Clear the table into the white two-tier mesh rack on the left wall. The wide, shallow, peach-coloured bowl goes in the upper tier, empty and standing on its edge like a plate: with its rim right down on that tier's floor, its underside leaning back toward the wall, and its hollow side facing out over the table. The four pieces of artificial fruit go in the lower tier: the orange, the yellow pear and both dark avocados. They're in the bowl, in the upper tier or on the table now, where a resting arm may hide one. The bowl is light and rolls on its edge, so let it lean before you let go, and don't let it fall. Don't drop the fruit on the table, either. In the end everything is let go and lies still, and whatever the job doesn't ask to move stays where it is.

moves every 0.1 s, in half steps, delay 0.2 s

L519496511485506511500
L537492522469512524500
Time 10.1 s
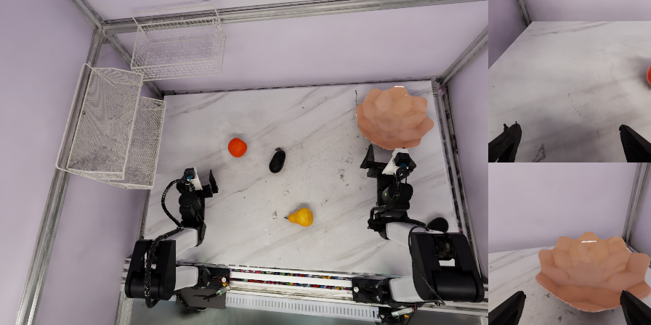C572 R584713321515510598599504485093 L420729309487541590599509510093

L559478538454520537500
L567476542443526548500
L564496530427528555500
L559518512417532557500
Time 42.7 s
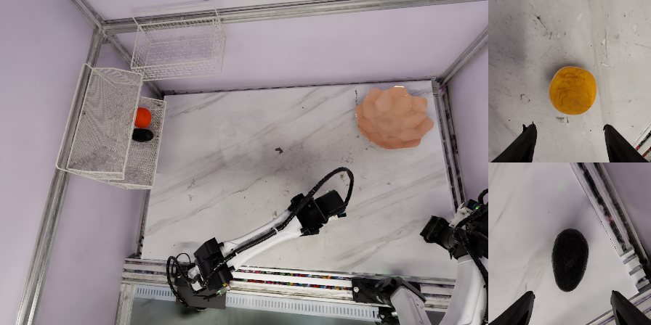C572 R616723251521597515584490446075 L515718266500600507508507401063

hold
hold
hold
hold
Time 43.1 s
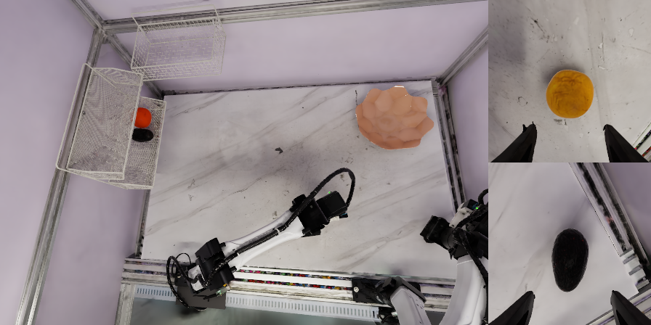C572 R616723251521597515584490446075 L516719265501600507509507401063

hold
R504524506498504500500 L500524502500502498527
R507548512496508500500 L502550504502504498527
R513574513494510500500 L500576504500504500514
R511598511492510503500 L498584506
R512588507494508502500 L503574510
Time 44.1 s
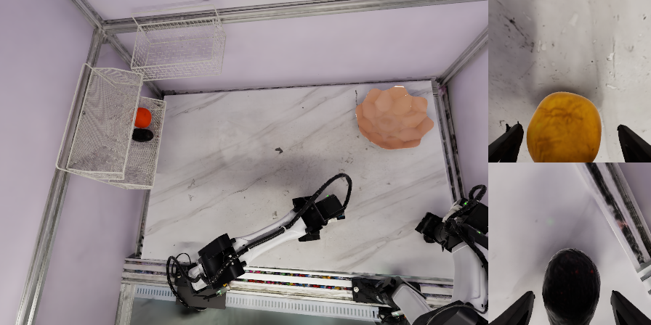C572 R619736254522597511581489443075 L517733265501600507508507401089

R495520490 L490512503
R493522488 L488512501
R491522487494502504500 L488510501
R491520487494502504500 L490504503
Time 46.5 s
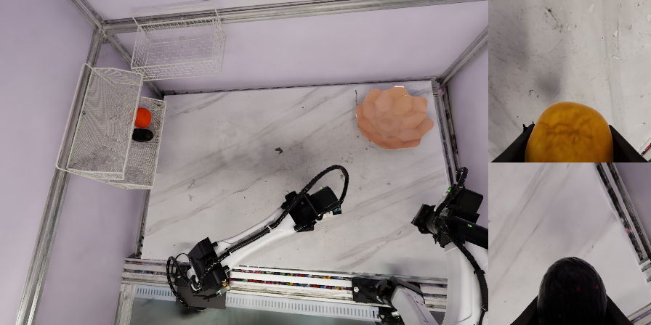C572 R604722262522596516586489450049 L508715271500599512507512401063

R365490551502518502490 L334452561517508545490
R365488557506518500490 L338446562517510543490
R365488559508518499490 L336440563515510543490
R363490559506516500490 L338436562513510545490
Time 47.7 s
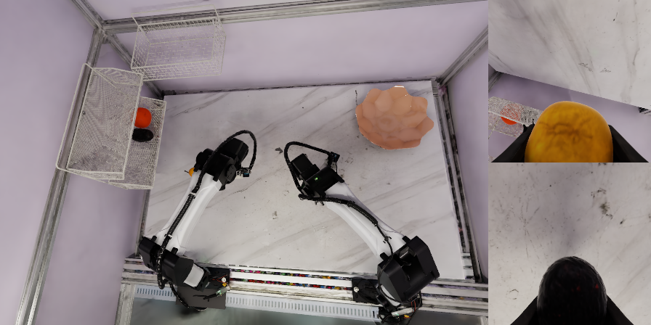C572 R524725292513597518589496455049 L431695303444580522495523403062

R429494521498504494490 L389446555493506545490
R458494507495504492490 L417458547492506539490
R476492500495504492490 L436462538494506530490
R494494494495502492490 L462468528497504522490
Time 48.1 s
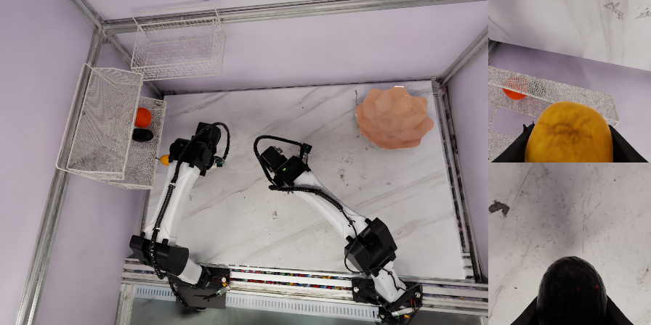C572 R509725298512597520590498455049 L415688310432570520491520402062

R503496490497502492490 L479474519501504516490
R507496490497502492490 L491480513501502512490
R507496492497502492490 L495484510503502510490
R505496492497502492490 L495486508503500508490
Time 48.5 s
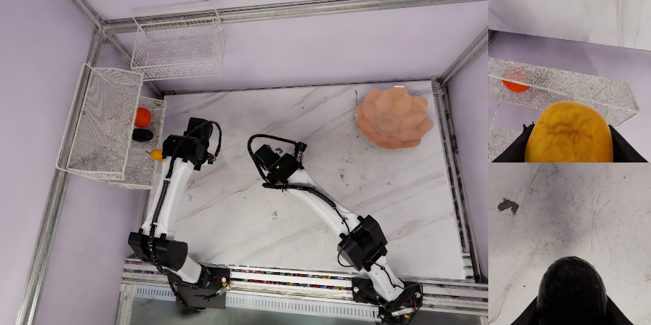C572 R507725299512597519589497455049 L409686313427565520487516402062

R506496494500502494490 L497486508503500508490
R504498496 L496488506502500506490
R504500496 L498492504
R504500498 L500496500
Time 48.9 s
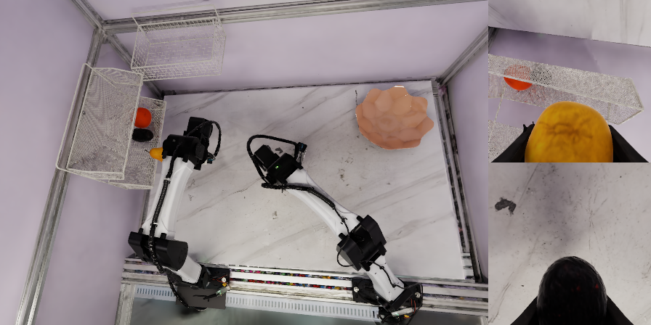C572 R507724298514597518589496454049 L408685314425563521487517402062

hold
hold
hold
hold
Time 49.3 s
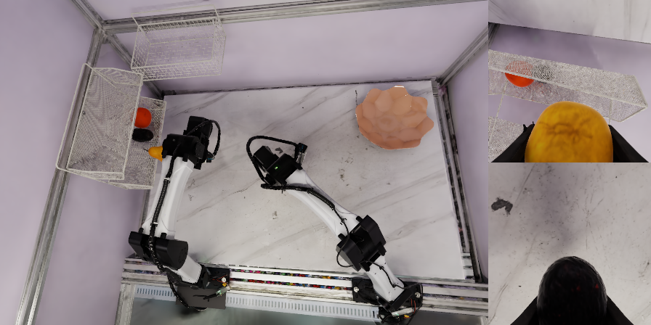C572 R507724298516597518589494454049 L408684314424562521487517402062

R500520502 L476500506494498500490
R500542504 L451498515490496501490
R500564504 L421498523486494501490
R501574508 L401502526482492501490
R497570512 L400510528480494499490
R495562516 L406518532478496497490
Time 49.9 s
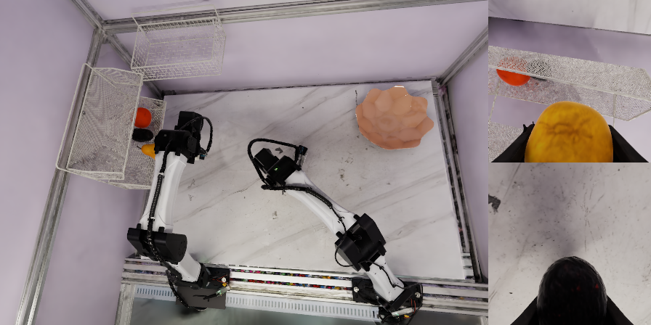C572 R508730297517597517588492454049 L400683316423562516490513401062

R495542516 L414536532478498493490
R495522514 L420548531477498491490
R497512510 L435562524479500487490
R501508508 L451568523485500485490
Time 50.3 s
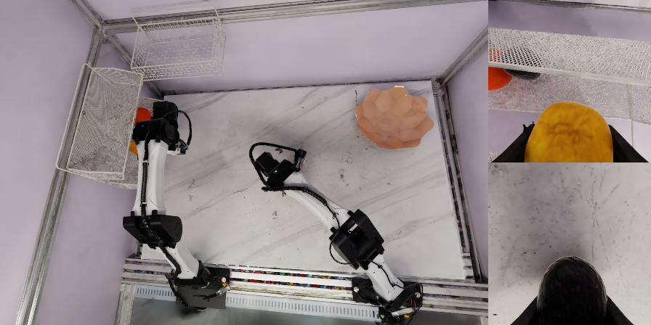C572 R508738298517597517588493454049 L383685321421562505496503400062

R502508506 L471566518489502485490
R504508504 L483558519495502486490
R504508502 L493538516499502488490
R502504500 L497534512499502488490
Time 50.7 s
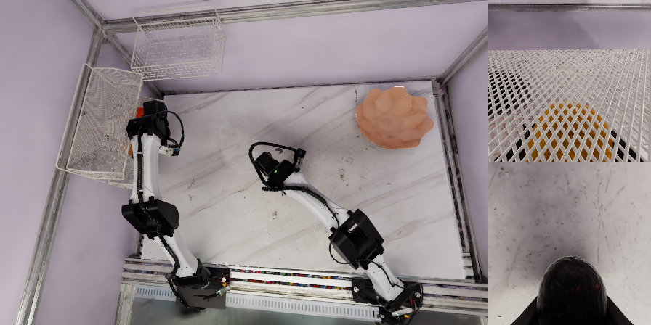C572 R507739298516597518589495454049 L374694324423564497498492400062

L499536508499500486490
L498536506499500486490
L498536506499500486490
L498536506499500486490
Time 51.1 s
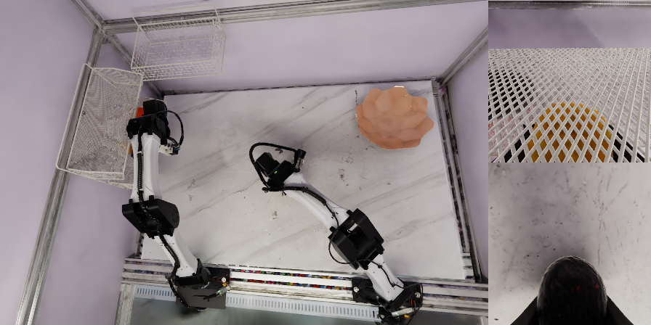C572 R507739298516597518589494454049 L374694324423564498497493400062

L498534504497500488490
L500532504497500488490
L500532502497500488490
L502532502495502488490
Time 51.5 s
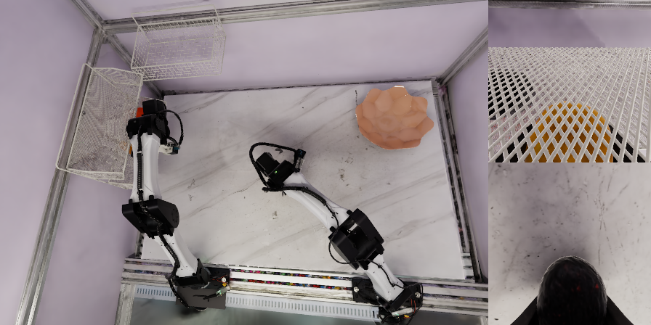C572 R508739298516597518589494454049 L374694325423564498498494400062

L502532500495502488490
L502532500495502488490
L502532500495500488490
L504530500495500490490
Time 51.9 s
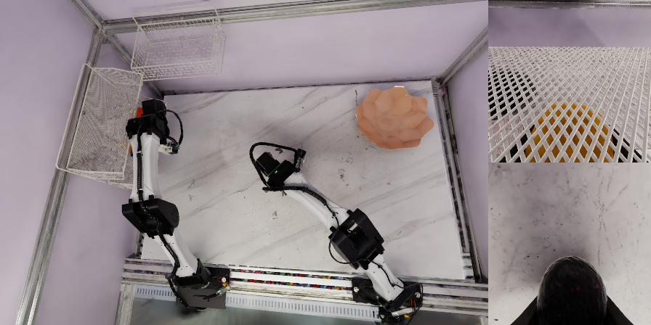C572 R508739298515597518589494454049 L373695325424564498497494400062

L504528500495500490490
L506526500495502490490
L506526500495502490490
L506526500495502492490
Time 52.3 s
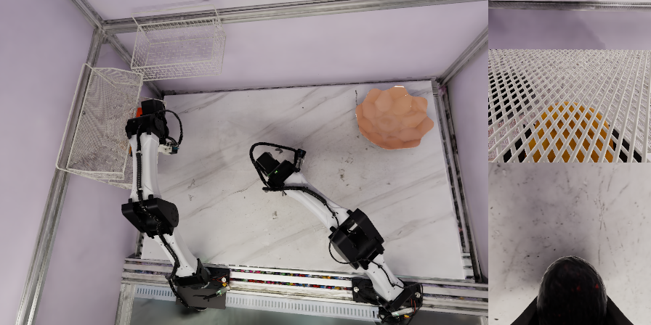C572 R508739298515597518589495454049 L373695325424565498498494400062

L506526500495502492490
L506526500495502492490
L506526498495502490490
L506526498495502490490
L506526498495502490490
L506524498495502492490
L508526497495502492490
R500498500500498500522 L506526498495502492517
R500498500500498500522 L508524497495502492517
R500500500500498500520 L508522497495502492515
L506492498
L504470500505500508500
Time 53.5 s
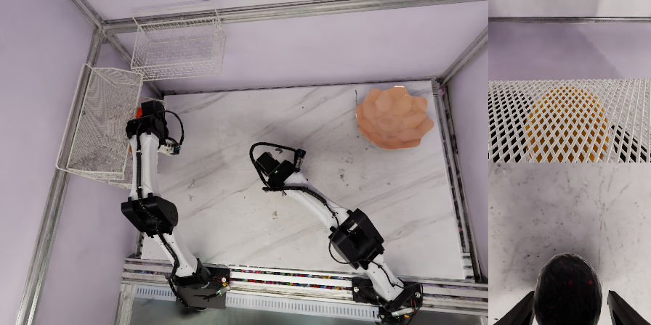C572 R508739298515597518589494455069 L373701325429570497497492400077

L502466500505500510500
L500466498505498510500
L500466498505498508500
L500468498505500508500
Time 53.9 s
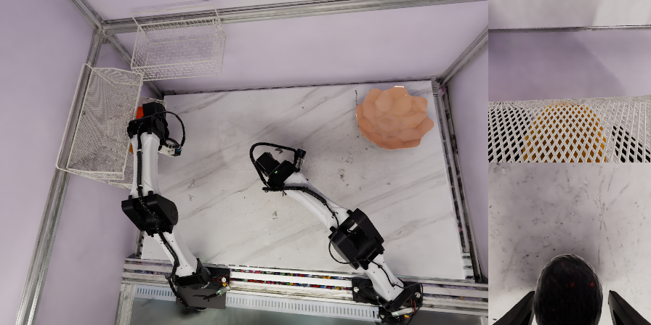C572 R508740298515597518589494455069 L373703325429571496497491400078

L500476498504500506500
L498484496
L500490498
hold
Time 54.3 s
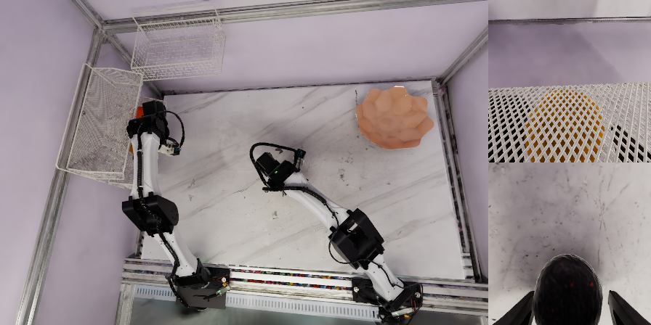C572 R508740298516597518589494455069 L373700325427568497497492400078

hold
L500504500
L500504500
L500504500
L500504500
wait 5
R496472496 L516476499506502502500
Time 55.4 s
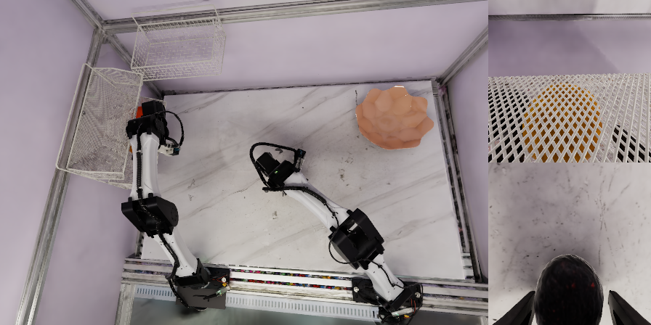C572 R508740298515597518589494455069 L373699325427568497497492400078

R491446491 L530450498510506505500
R501402486502490498500 L572434491519510511500
R511366485504480496500 L603426485525514516500
R560388496507456486500 L627444478527514518500
R603428511510434475500 L631464480529510518500
R638476521512418463500 L633498478536496500500
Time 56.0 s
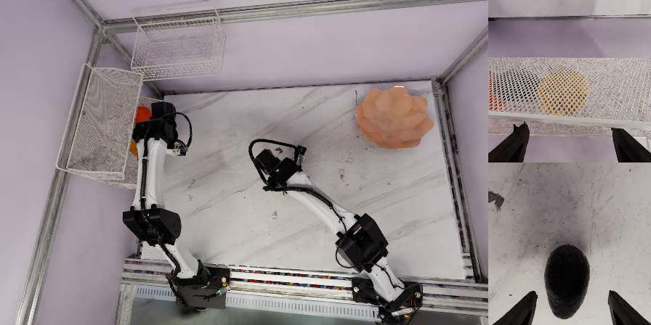C572 R508725298513597522592496462069 L389689322424564510487501401078

R645500545515412459500 L637522475541484481500
R632504560519406459500 L642540467544470463500
R618494567523402458500 L652552458543462447500
R613486571523402456500 L657560454540456439500
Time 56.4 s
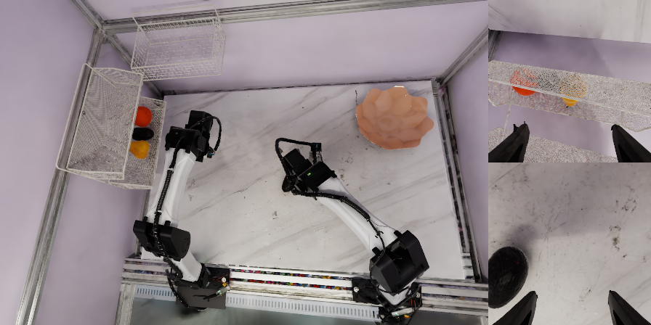C572 R532723297519595526598482493069 L410689320425562522485517403078

R615482575525402452500 L661564452536452434500
R615482575523404448500 L665566451532448432500
R617484573522404442500 L667570453526444432500
R613480573520408441500 L669572455520442433500
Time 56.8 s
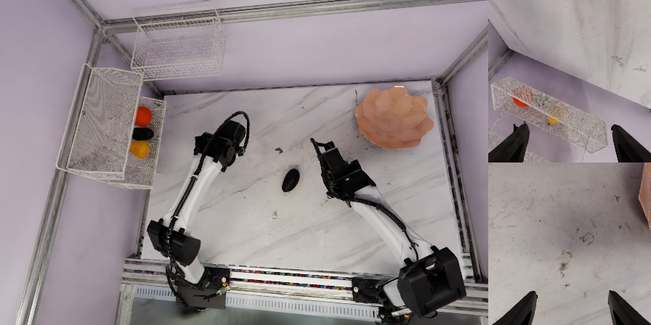C572 R554723303521589540588464532069 L436695314441576527507539408078

R611478573520410439500 L674574459516440435500
R593476570519418445500 L676576463510438435500
R576476565519426449500 L680574466508438437500
R546476557517438459500 L680570468502436438500
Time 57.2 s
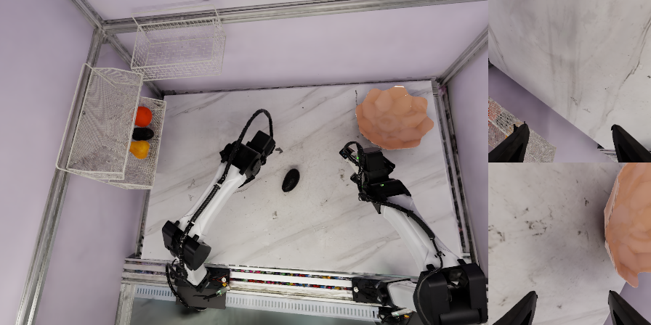C572 R577724309526581553557443560069 L462703306461588527539542418078

R527476548516450469500 L678568471498436440500
R507478540513466481500 L663562474495440446500
R494478532511478489500 L647556475493446452500
R490484525510486495500 L615548481492456462500
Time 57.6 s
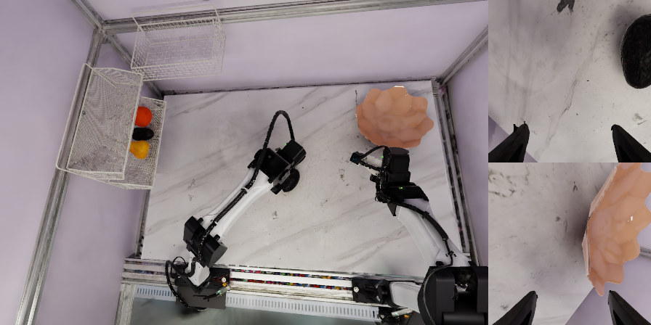C572 R588723314526574562528433569069 L488711300481596522569529434078

R489488521510492499500 L591540486490464471500
R489488519508494501500 L558532494493474482500
R491490517508496501500 L534526500493484490500
R493492512506496502500 L518524501494490496500
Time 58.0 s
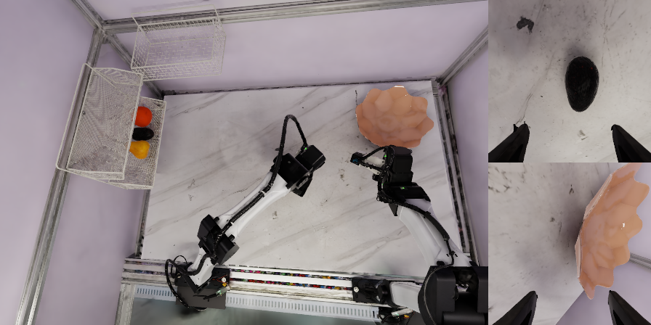C572 R588721316524572565521431569069 L506716297495598518586513450078

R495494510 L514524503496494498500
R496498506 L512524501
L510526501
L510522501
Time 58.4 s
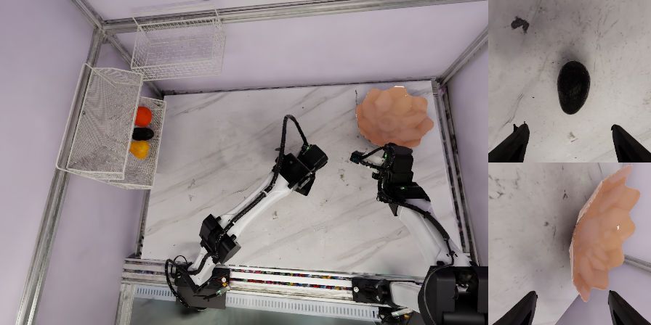C572 R587720318523570567520429568069 L507716297497598518588511453078

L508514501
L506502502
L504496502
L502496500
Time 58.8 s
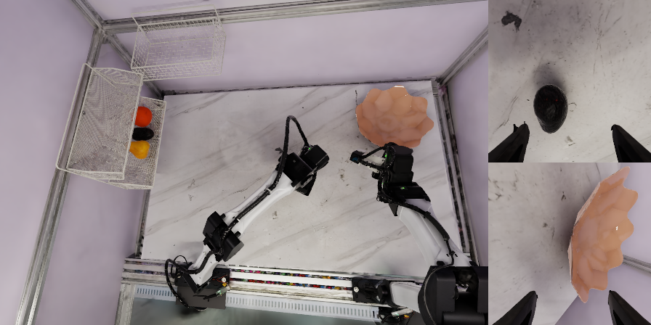C572 R587720318523570568520429567069 L508720297496599515588511454078

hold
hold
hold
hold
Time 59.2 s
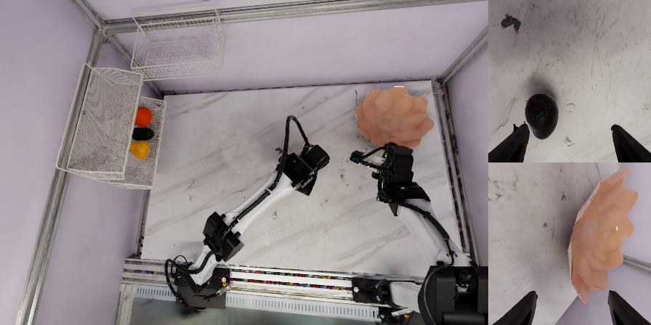C572 R587720318523570568520429567069 L508719297496599516588511454078

R505518516498502500474 L475504492498502502500
R510536531498502500474 L455508485
R515550549500502500486 L426510477498504502500
R520548559 L415494479502506498500
R520532557506500500500 L430500500508504494500
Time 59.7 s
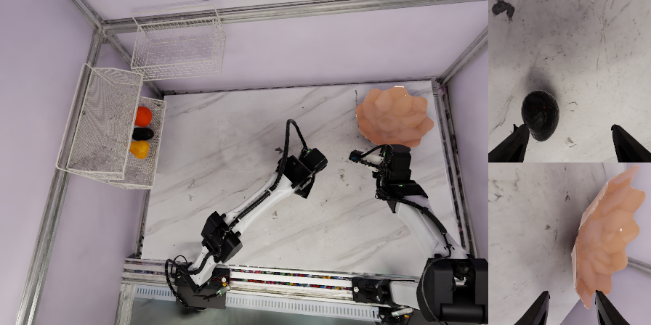C572 R587726320523572565520431570044 L503725292491599511587513452078

R518518555510500499500 L451520515509504491500
R509502540510498499500 L477544521508504494500
R506496526508498499500 L489560523506506496500
R503492516 L498550526506504494500
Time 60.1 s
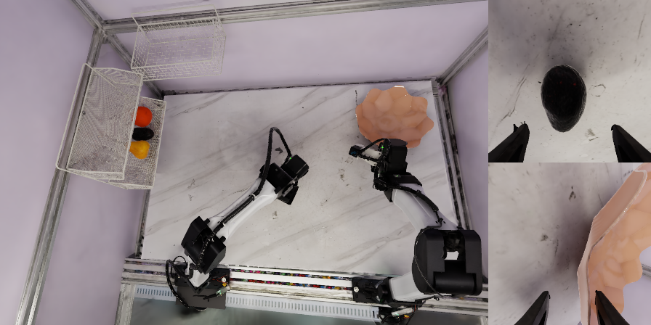C572 R590732326523572565521431569044 L493727290492599511587512452078

R503492512 L498548526506502496500
R505494510 L497536518
R505496510 L495526512
R505496508 L492516506
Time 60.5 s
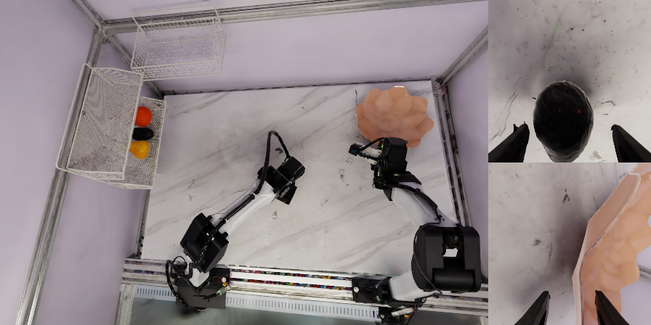C572 R590732328523571567521430568044 L493734292495599514587511452078

R502500506 L488512505
L486512503
L486512501
L486510501
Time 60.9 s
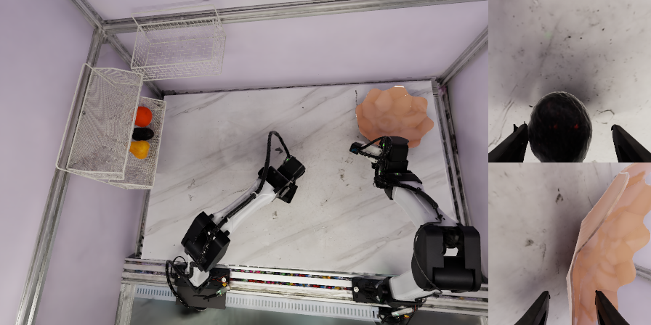C572 R590731329523570568520429567044 L494736293496599515587511452078

L490508501
L494504500
hold
hold
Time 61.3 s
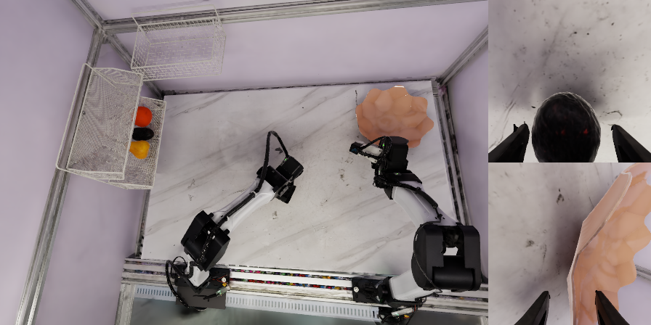C572 R590732329523570567520429567044 L492737294495599514587511451078

hold
hold
R500500498500500500460 L500500500500500500460
R500500498500500500460 L500500500500500500460
R500500498500500500476 L500500500500500500460
